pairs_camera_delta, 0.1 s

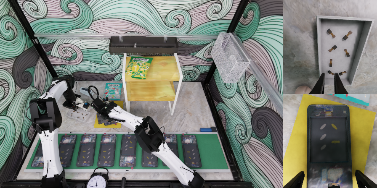R -198 147 998, -11 22 97, 97 -20 16, 92. L -422 95 1022, -1 66 75, -32 71 -63, 16. Camera 887, 1 -65 -76

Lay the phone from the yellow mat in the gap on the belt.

R: position x=-1 y=+3 z=+5 rotation rx=+0.0 ry=+0.4 rz=+0.4 grip=+1 | L: position x=+0 y=+0 z=+0 rotation rx=+0.0 ry=+0.0 rz=-0.1 grip=+1
